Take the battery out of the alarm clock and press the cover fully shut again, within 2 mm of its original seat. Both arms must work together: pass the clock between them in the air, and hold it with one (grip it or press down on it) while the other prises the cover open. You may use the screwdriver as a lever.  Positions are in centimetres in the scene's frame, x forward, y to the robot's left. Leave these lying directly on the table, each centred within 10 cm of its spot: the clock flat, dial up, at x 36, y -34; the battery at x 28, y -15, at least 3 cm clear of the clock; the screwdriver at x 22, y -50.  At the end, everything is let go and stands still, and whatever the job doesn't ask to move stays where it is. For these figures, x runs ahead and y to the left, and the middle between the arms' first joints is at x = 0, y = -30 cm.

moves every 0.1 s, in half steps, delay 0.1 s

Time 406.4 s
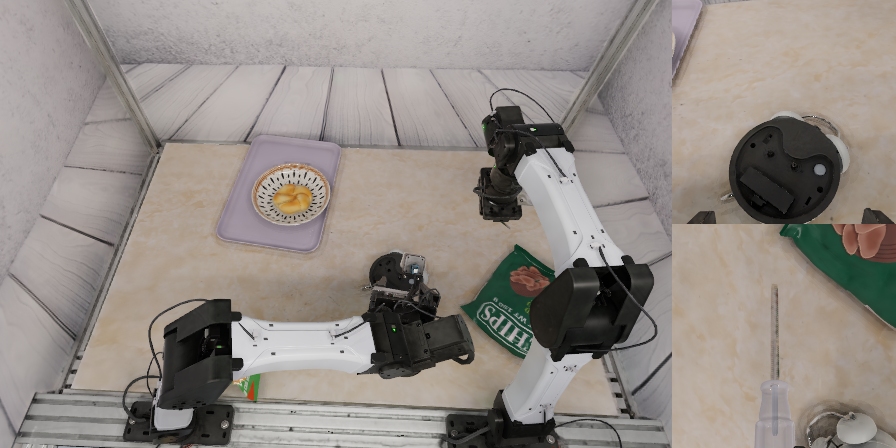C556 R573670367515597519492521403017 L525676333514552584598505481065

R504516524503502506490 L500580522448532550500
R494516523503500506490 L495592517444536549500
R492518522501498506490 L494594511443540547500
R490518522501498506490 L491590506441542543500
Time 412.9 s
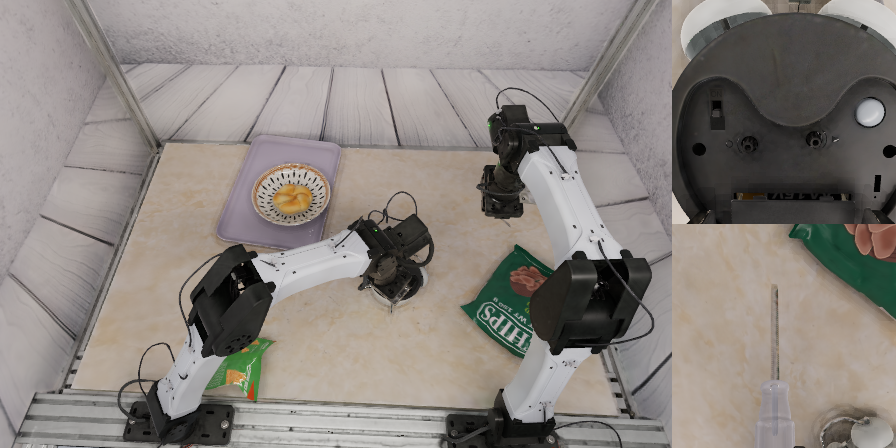C556 R574672370513597520490521403017 L520704344519596521572501431065

L502516500
L500500500
L500500500
hold
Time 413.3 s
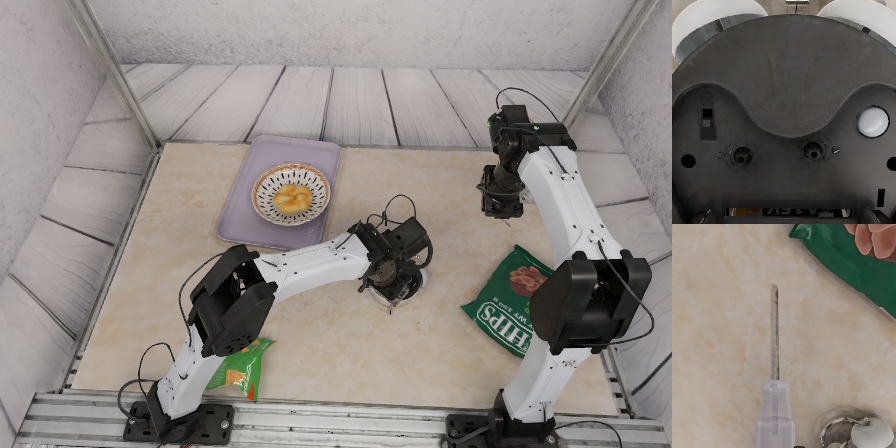C556 R574672370513597520490521403017 L521706344520596522572501430065

hold
L500500500500500500483
L500500500500500500483
L500500500500500500491
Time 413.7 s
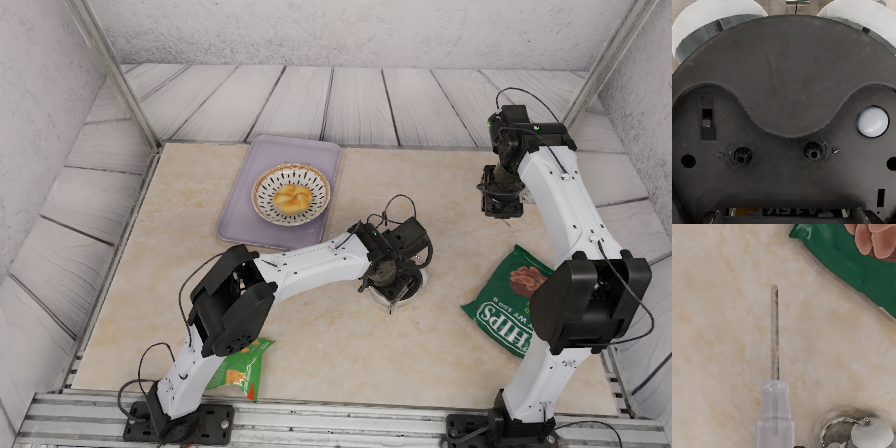C556 R574672370513597520490521403017 L521706344520596522572500430055

L500500500500500500493
L500500500500500500493
L500500500500500500493
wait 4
L500478500
L502456502
L500434500
L502418502
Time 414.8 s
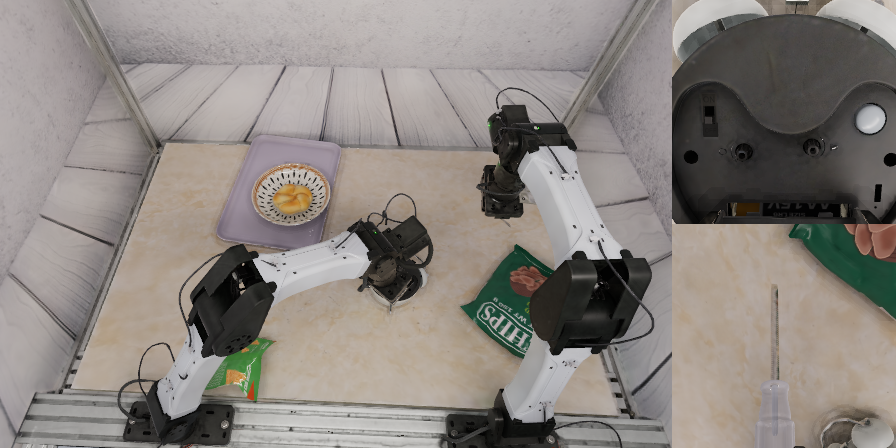C556 R574672370513597520490521403017 L521702344520596521572501430055

L477428496500500500490
L456438490498502502490
L430462482496502503490
L417474476498504500490
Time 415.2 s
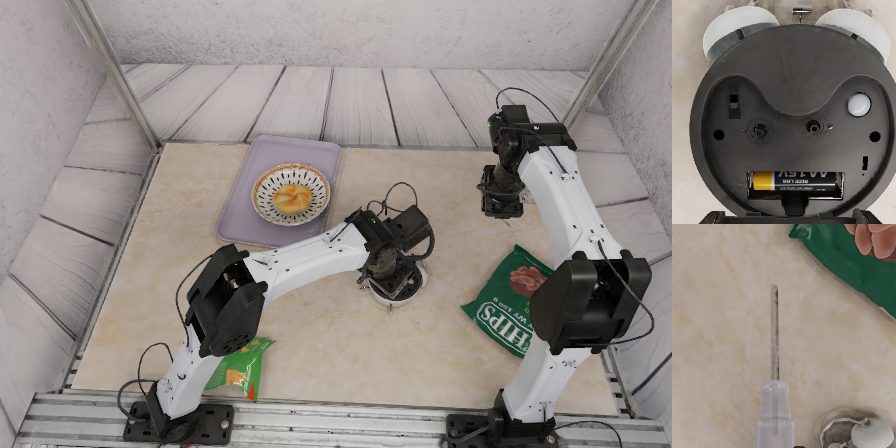C556 R574672370513597520490521403017 L516698344517597519572501430055

L421484475
L433490477503506495490
L444494479505506491490
L444498479505506491490
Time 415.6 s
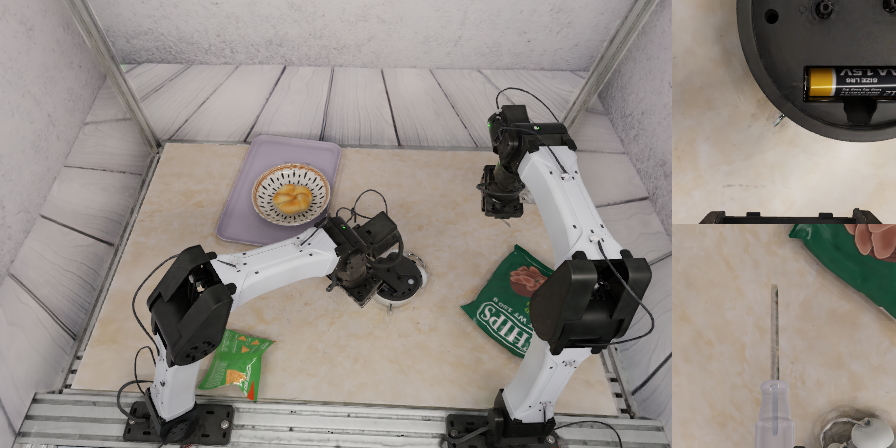C556 R574672370513597520490521403017 L501701338513598516571502430055

L466488490506506489490
L468490489506506489490
L465496486506506489490
L463498484505504491490
